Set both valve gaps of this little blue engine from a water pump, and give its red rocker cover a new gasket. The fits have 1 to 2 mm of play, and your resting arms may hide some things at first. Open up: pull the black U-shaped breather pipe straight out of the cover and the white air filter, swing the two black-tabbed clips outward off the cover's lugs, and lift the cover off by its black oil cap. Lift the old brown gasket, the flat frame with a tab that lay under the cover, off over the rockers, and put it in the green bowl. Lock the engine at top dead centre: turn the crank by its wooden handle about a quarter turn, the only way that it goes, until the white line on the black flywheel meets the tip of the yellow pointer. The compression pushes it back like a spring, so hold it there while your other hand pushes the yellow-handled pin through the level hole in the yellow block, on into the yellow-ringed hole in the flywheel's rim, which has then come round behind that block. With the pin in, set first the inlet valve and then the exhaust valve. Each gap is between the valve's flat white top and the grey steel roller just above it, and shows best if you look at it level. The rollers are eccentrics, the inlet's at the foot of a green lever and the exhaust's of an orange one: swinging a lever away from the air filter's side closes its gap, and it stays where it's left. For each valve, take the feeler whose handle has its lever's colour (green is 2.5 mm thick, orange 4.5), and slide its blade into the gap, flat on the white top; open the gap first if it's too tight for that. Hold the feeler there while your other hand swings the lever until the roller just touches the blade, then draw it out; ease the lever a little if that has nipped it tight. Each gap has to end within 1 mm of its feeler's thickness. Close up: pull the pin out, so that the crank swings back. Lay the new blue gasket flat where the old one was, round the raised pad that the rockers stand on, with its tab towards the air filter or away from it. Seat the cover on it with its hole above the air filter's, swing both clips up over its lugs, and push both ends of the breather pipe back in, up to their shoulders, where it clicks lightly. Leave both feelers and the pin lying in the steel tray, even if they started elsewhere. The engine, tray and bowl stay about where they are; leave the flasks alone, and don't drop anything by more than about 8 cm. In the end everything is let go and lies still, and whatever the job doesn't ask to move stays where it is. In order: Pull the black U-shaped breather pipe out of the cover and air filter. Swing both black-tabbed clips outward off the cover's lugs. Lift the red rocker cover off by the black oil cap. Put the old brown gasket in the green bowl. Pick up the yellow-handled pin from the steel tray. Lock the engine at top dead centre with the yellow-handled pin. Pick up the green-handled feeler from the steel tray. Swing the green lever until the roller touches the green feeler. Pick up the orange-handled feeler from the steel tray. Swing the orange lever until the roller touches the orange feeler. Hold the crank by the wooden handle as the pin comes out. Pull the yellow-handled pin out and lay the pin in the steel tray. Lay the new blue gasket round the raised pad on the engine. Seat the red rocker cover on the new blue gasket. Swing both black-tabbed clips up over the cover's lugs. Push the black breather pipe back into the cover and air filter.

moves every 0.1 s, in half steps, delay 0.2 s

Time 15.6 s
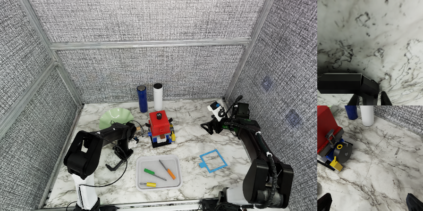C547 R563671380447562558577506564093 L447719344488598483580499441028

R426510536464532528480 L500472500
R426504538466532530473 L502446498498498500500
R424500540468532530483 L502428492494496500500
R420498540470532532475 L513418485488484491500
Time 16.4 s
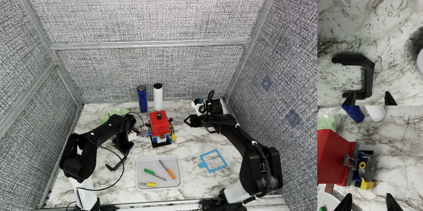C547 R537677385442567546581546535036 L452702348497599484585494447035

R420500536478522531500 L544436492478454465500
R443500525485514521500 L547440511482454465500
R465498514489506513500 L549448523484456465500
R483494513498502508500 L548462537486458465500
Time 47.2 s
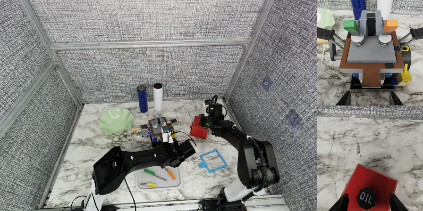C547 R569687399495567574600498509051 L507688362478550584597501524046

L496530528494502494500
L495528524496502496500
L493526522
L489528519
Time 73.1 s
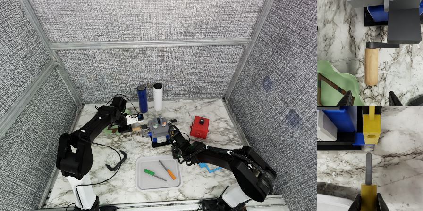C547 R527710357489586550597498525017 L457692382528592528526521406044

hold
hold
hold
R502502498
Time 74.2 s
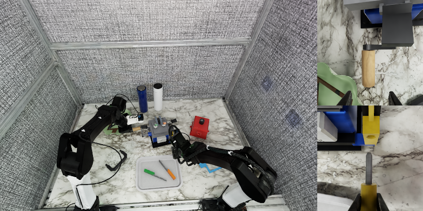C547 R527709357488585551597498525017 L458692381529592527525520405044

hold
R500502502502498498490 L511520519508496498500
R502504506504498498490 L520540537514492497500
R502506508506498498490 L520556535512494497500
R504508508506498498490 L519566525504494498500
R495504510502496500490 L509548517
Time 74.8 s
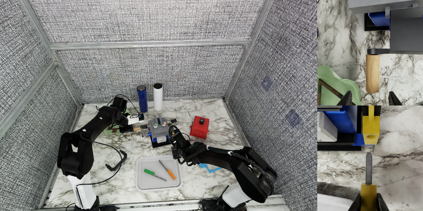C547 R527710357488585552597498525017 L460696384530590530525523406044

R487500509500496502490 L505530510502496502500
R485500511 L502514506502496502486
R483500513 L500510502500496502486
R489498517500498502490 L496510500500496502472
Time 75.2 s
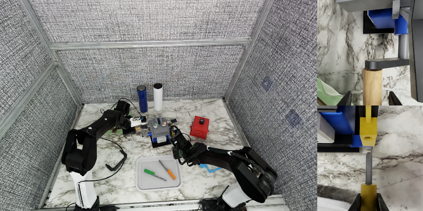C547 R528710358488584553597498526017 L462701386531590531526523406039

R493496524502502500490 L496510500500496502479
R491494522 L494508504502494502479
R489496517 L496506506502494502480
R489496513 L494506506502494502480
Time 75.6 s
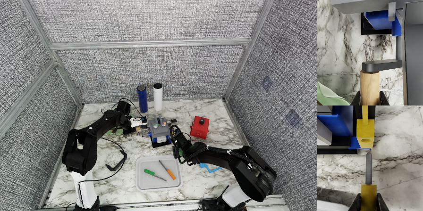C547 R528710359488584553597498525017 L462701385531590530525522406021

R489498511 L494506506502494502480
R489498511 L494506506502494502490
R489498511 L496506506502494502490
R491496510 L494506506502494502490
R496496506 L498504496498496500490
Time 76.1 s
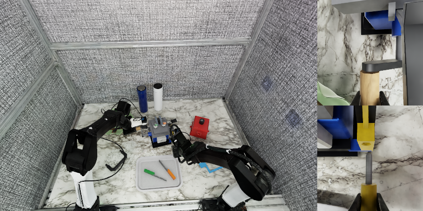C547 R527710360488584553597498525017 L462701385531590530525522406021

L503500488496498496490
L508496472492500496490
L512492457488502495490
L515492441484502495490
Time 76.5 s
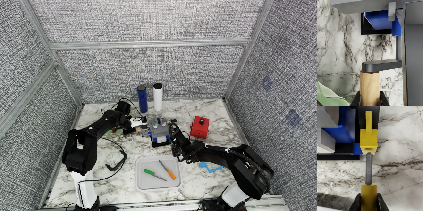C547 R527710361488584553597498525017 L462701385531590530525522406021

L518492425480504495490
L523492411476504493490
L524496397470506492490
L524504393466506494490
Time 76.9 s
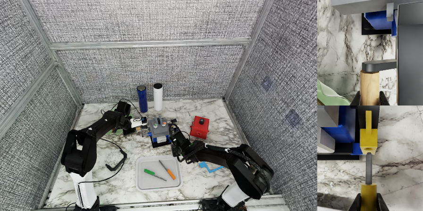C547 R527710361488584553597498525017 L462701385530590532525525406021

L524510393462508494490
L522516393462508494490
L522520393460508494490
L516526391460508498490
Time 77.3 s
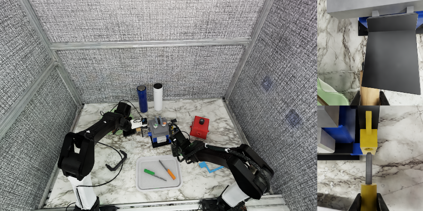C547 R527710361488584553597498525017 L463699382530590532525525406021

L510530392462506502490
L510534394462506502490
L512536398464506502490
L510542398462506502490
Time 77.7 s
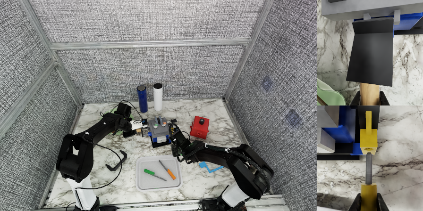C547 R527710361488584553597498525017 L464698379530590532525525406021

L508546396462506502490
L508546400462506502490
L505546404462506502490
L505550406462506504490
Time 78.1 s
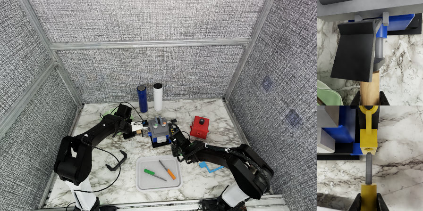C547 R527710361488584553597498525017 L464698377530590532525525407021

L505552404462504504490
L506556400462504504490
L504558400462504504490
L504560400460504504490
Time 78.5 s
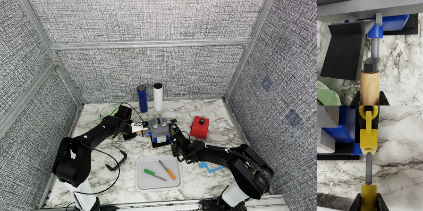C547 R527710361488584553597498525017 L465698375530590533525526407021

L501560406460504504490
L501558410460506504490
L499558414460506506490
L497558412458506506490
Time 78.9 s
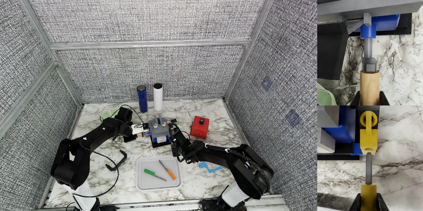C547 R527710361488584553597498525017 L465699373530590532525525406021

L495560406456506506490
L495558406456506506490
L495558408458506508490
L495558410458506508490
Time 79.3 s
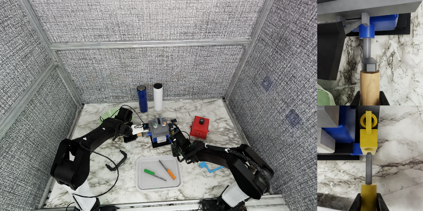C547 R527710361488584553597498525017 L465699372531590531525524406021

L493556411460506508490
L493556413462506508490
L493554415462506508490
L493554417462506508490
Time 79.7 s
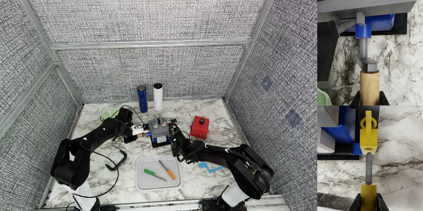C547 R527710361488584553597498525017 L466699371531590530525522406021

L490552421464504508490
L490550423464504508490
L490550423464506508490
L490550423465506508490
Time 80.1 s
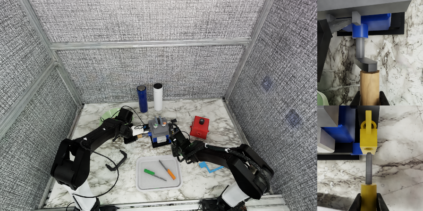C547 R527710361488584553597498525017 L466700370531591529525521406021

L490550423465506508490
R498502502 L492552421465506508490
R498500506 L492554421465506508490
R497500510 L490552423465506508490
R497500512 L490550427467506508490
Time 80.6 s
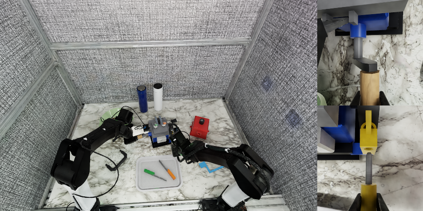C547 R527710361488584553597498525017 L466700369532591527525520405021

R495500512 L490546431469506510490
R495500512 L488546431469506510490
R493500516 L488546431469506510490
R493498518 L488546431469506510490
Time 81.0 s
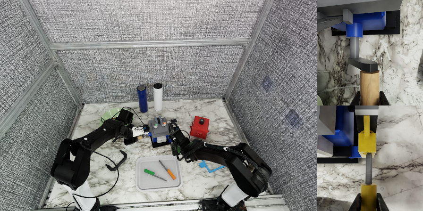C547 R527710363489584553597497524017 L466701369532591527525519405021

R495498516 L488546433469506510490
R495498516 L488544433469506510490
R495498516 L488544431469506510490
R495498516 L488544433469506510490
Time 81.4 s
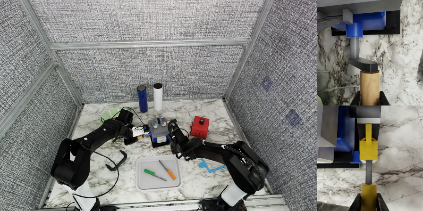C547 R526710365489584553597497525017 L466701369532591527525519405021

R497498510 L488546433469506510490
R498498506 L488546431469506510490
R500498504 L488544431469506510490
R500498504 L488544433469506510490
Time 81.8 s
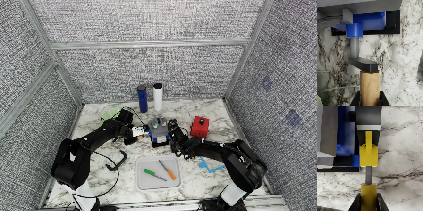C547 R525710366489584553597497525017 L466701369532591527525519405021

R498498504 L488546431469506510490
R498498504 L488544433469506510490
R498498504 L488546433469506510490
L488544433469506510490
L488544433469506510490
L488546431469506510490
R498498508 L488546433469506510490
R495498514 L488544433469506510490
R497498512 L488546433469506510490
R497498514 L488546433469506510490
R495498514 L488544433469506510490
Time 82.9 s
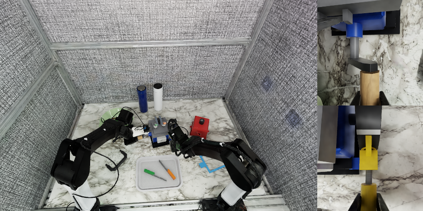C547 R525710368488584553597498525017 L466701369532591527525519405021

R495498514 L488546431469506510490
R497498514 L488546433469506510490
R497498514 L488544433469506510490
R497498512 L488542435471504510490
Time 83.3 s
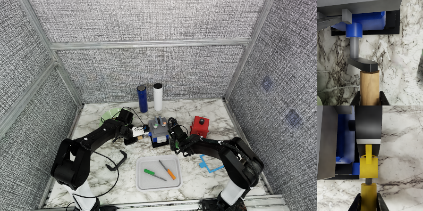C547 R525710369488584553597498525017 L466701368532591526525518405021

R495498512 L487540437471504510490
R495498514 L487540437471504510490
R497496512 L487538439471504510490
R498496508 L487538439473506511490
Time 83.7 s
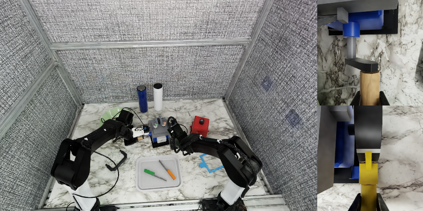C547 R524710371488584552597498525017 L467702368532591525525518405021

R498496508 L487538439473504511490
R498496508 L487538441473504511490
R498496508 L487538441473504511490
R498496508 L487538439473504511490
R498496508 L487538441473504511490
R498496508 L485538441473504511490
R498496508 L487538441473504511490
R498496508 L487538439473504511490
R498496508504502502514 L487536441473504511490
R498496508502502502507 L487536441473504511490
R498496508502502502519 L490522459482504507490
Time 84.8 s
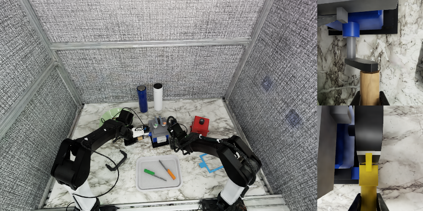C547 R524710371489585552597497525017 L467702368532591525525518405021

R498502498500500500511 L493508476492504506490
R501492480496498498510 L494494494500502502490
R506476472 L497480510508502500490
R512452465 L501470520514502499509
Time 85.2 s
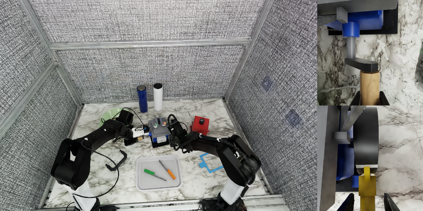C547 R524708374488583555597499524038 L467702368532591525525517405021

R510426461 L500460532518500497500
R506434468 L499464526516500499520
R504462472 L497468520512502499519
R507494474494500498500 L492456502506504498519
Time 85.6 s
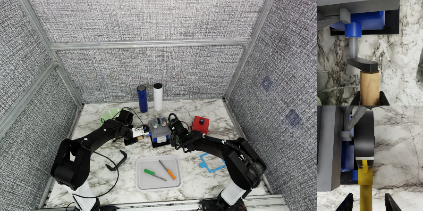C547 R524700372487582556597499524039 L466701369532591527525520405029

R507506474492500496500 L489444489502504496509
R505504476494500498500 L490440491502504494505
R505504478494500498500 L494422504510502493500
R505502482 L493412518517500491500
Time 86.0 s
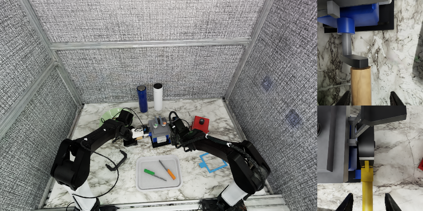C547 R525699371488583555597498524039 L465702365530593521522515404048

R505500486 L491412520519498491500
R505500490 L491416522521496491500
R502504494 L493422522521496491500
R502506496 L493424524520496493500
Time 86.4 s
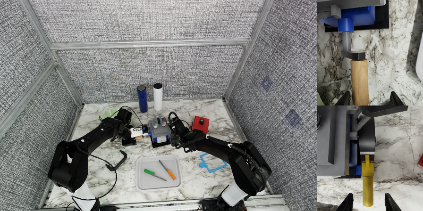C547 R525699369488583554597498524039 L464697365531593522522516404048

R500504498 L493424524520496493500
L493424526520496493500
L491424526520496493500
L491430526520496493500
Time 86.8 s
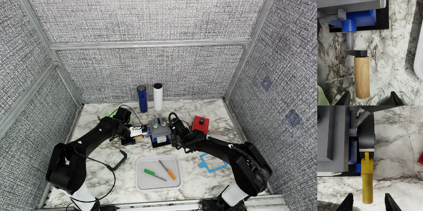C547 R525699369489584553597498524039 L464694364531592523522517404048

L493436526518496493500
L493440524518496493500
L495442524518498493500
L495442526518498493500
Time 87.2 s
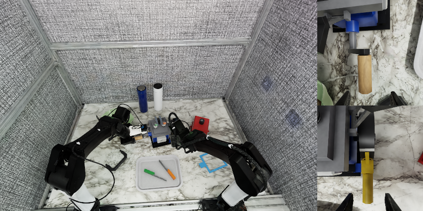C547 R525699369489584553597498524039 L464693365531592524523517404048

L495442526518498493500
L497448522516498495500
L501466512512500497500
L504488504
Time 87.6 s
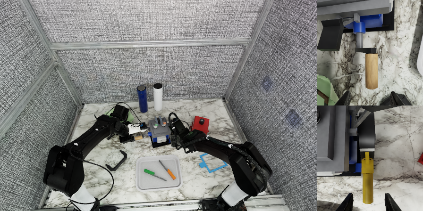C547 R525699369489584553597498524039 L463687367532590530524523406048

hold
L502504502
L502504502
L502504502
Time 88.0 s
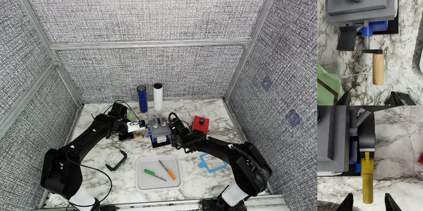C547 R525699369489584553597498524039 L463685368533589532524525406048

L502504502
L502504500
L502506500
L500506498
L500506498
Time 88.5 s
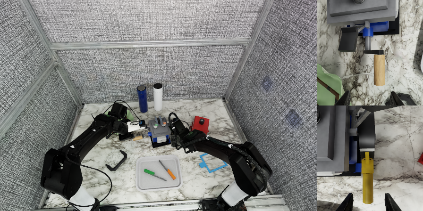C547 R525699369489584553597498524039 L463685368533589532524525406048

L500506498
L500506498
L500506498
L500506498
L500506498
L500506498
L500506498
L515520483502496498500
L530534468506492498500
L541534448504500494500
L545510446507510488500
L540490460511512485500
L534494458505522476494
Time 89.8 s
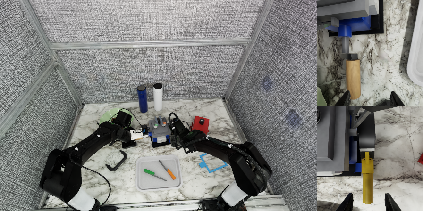C547 R525699369489584553597498524039 L468695358534590527521521404048

L533502450500530472494
L533510444496538470494
L533512442494542470500
L529510442492542469500
